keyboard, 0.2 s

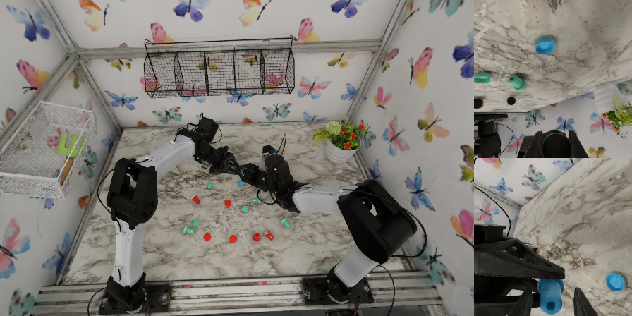R 12 675 474, -66 40 64, 63 76 17, 38. L -15 687 490, 70 71 -2, 27 -24 93, 25. Camera 808, -1 78 62, 100 1 0

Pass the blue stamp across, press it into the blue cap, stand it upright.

R> a1 x38 L> x25
